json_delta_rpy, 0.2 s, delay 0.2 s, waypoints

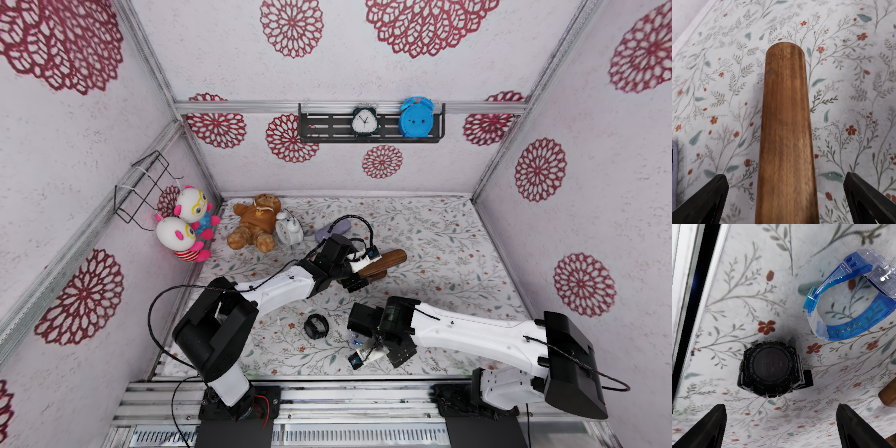R 131 -88 88, 18 -15 -97, 86 50 8, 75. L 340 -27 111, 43 -65 -63, -90 -35 -25, 81. Camera -58 59 799, 64 -1 -77, -1 -100 0

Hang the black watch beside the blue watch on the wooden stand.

{"right": {"position": {"x": -10.0, "y": 4.1, "z": 0.0}, "rotation": {"roll": -4.7, "pitch": 2.6, "yaw": 3.5}, "grip": 0.82}, "left": {"position": {"x": 0.0, "y": 0.0, "z": 0.5}, "rotation": {"roll": -0.2, "pitch": -0.4, "yaw": 0.2}, "grip": 0.90}}
